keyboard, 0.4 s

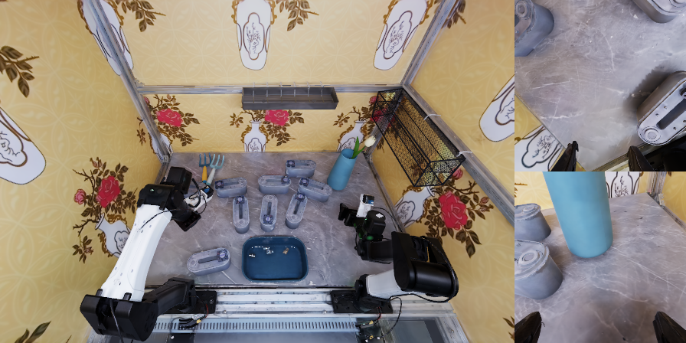R 398 805 473, 7 36 93, 99 12 -12, 92. L -241 664 351, -4 96 27, 72 21 -66, 42. Camera 886, -1 76 64, 100 1 0

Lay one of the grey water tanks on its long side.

L> d37 f66 s59 k7 e20 j1 x1
